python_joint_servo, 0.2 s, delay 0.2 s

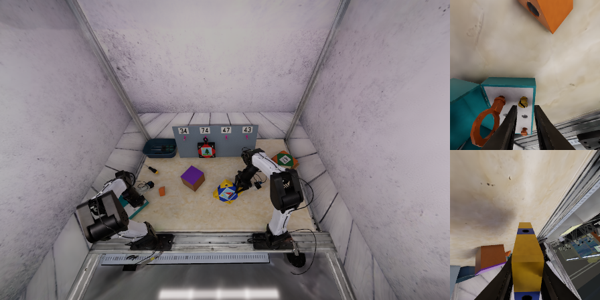R joints 18 103 77 -79 -36 102, 234 -130 132, -35 50 -79, -93 -12 34, 30. L joints 31 83 45 -50 -2 68, 194 430 50, 3 6 -100, -61 -79 -7, 24. Camera -142 -67 893, 66 0 -75, 0 -100 0
right.servo_j([0.312, 1.794, 1.344, -1.372, -0.627, 1.774])
right.gripper.move(0.030)
left.servo_j([0.543, 1.446, 0.788, -0.867, -0.039, 1.187])
left.gripper.move(0.024)

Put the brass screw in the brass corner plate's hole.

right.gripper.move(0.000)
left.servo_j([0.538, 1.462, 0.778, -0.827, -0.040, 1.181])
